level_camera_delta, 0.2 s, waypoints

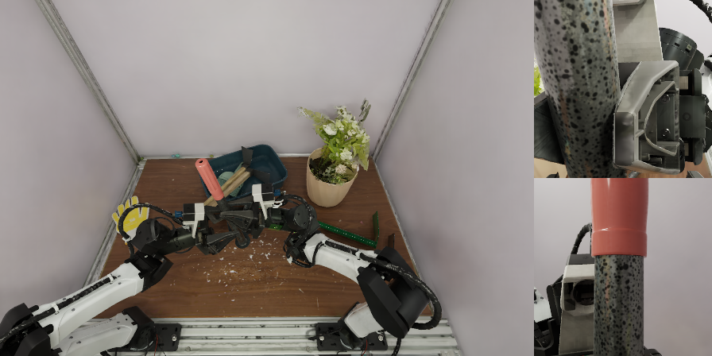R -108 521 339, -94 -34 -3, -4 3 100, 22. L -96 565 331, 96 -18 22, 23 1 -97, 63. Camera 883, -1 76 65, 100 1 0

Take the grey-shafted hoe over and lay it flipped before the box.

R500502499500500499478 L505529508491497507500
